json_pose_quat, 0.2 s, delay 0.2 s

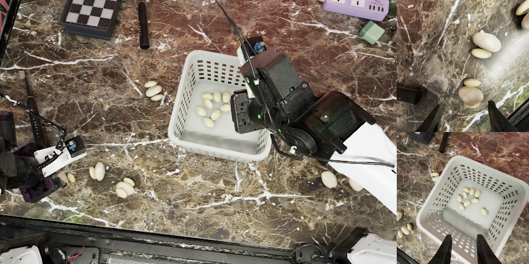R 279 -86 215, 50 31 -81, 29 -94 -18, 29. L 183 302 67, 20 -17 -97, -87 -48 -10, 54. Camera -10 -7 883, 33 0 -94, -1 -100 -1
{"right": {"position": [0.279, -0.086, 0.215], "rotation": [0.131, -0.945, -0.114, -0.278], "gripper": 0.029}, "left": {"position": [0.183, 0.302, 0.067], "rotation": [0.022, 0.850, -0.510, 0.130], "gripper": 0.054}}

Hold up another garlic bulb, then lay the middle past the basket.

{"right": {"rotation": [0.130, -0.945, -0.114, -0.278]}, "left": {"position": [0.176, 0.301, 0.059], "rotation": [0.027, 0.849, -0.512, 0.129]}}
